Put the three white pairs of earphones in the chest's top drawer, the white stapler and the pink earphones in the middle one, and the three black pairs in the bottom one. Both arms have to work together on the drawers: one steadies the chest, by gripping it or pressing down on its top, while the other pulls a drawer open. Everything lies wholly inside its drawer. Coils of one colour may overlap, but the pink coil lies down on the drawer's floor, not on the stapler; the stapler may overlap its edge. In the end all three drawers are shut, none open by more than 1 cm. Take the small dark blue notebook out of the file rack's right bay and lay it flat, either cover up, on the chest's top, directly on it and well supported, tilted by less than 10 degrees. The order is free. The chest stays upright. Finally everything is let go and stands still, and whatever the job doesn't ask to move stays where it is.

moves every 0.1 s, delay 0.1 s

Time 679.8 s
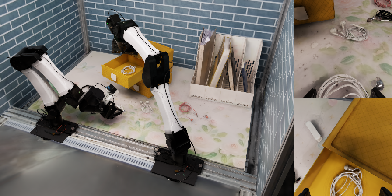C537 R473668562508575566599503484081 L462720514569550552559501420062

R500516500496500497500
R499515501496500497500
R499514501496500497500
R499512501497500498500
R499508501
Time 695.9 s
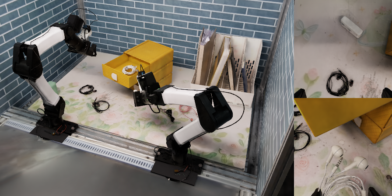C537 R488697509470558576594503535054 L419677576523577560593501463088

R496458470495515494490
R494458481495516494490
R492459489495517493490
R489463504495517493490
R487465514495516493490
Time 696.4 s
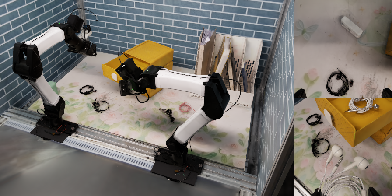C537 R476676499476561576596505526054 L419677576523577560593501463088

R489474524495513493490
R491481528495510493490
R495488529495508493490
R497492533494507493490
R495495536493505494490
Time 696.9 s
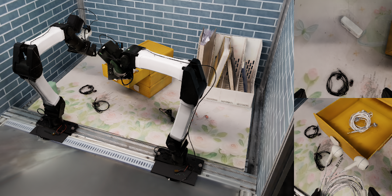C537 R467665509488564576599504513054 L419677576523577560593501463088

R495497538492504495490
R497501539492502495490
R499504539492500495490
R500507539492499494490
R502509540492499495490
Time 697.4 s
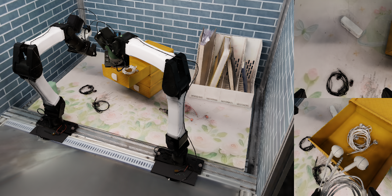C537 R464662527494568573600504504054 L419677576523577560593501463088

R503511541492499495490
R506513541491499495490
R505511526493498495490
R507514525493497496490
R510516527492498496490
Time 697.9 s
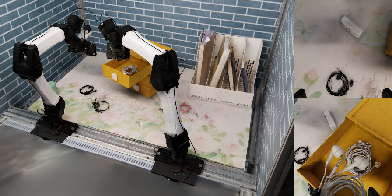C537 R465664544498571570600503501054 L419677576523577560593501463088

R509515533493498497490
R511524535493499496490
R511531530492498496490
R508535521493497496490
R504535517495497498490
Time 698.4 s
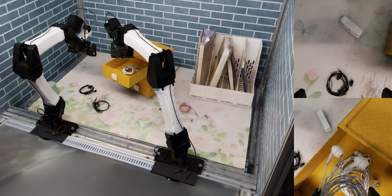C537 R469670556500575566600501499054 L419677576523577560593501463088

R505533513497497499490
R505532512498497499490
R507523513
R507513514
R506505512
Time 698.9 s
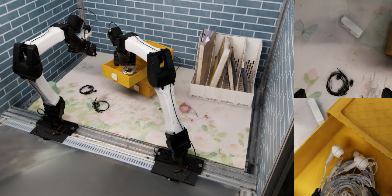C537 R471684560501578563600498500054 L419677576523577560593501463088

R505504508
R504503504
R503502502
R503499501499499500514
R504499501499499500513
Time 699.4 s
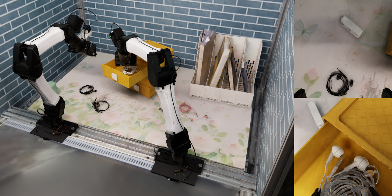C537 R471685562500577564600500501054 L419677576523577560593501463088

R504500500498499499511
R504500500
R504496500
R503493500
R501483499
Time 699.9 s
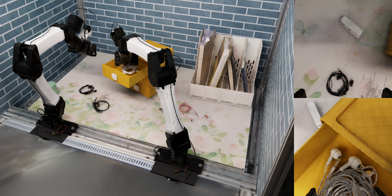C537 R472684562499577564600500501066 L419677576523577560593501463088

R501478498
R505471495498498499500
R510471492496497498500
R523477491495495496481
R533480491495494496480
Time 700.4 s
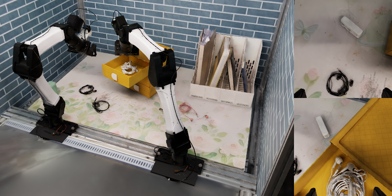C537 R473668563496574568600503503062 L419677576523577560593501463088

R541492494495493496460
R544490494498492497466
R539488494500492499480
R535489500503491500484
R530492506504491501487
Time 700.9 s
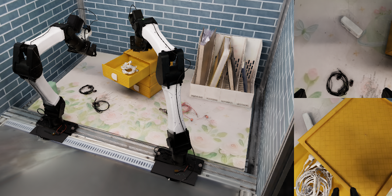C537 R491664562496576564600500507008 L419677576523577560593501463088

R527497508504491500500
R519496507504493501500
R513495506504493501500
R510493505504494501500
R509493504504494501500
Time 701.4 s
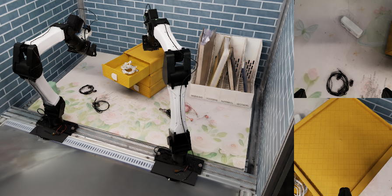C537 R503665565493575566599499512000 L419677576523577560593501463088

R508494503504495501500
R508495502503496501500
R506494501503497501500
R505494501503497501500
R505495501503497501500
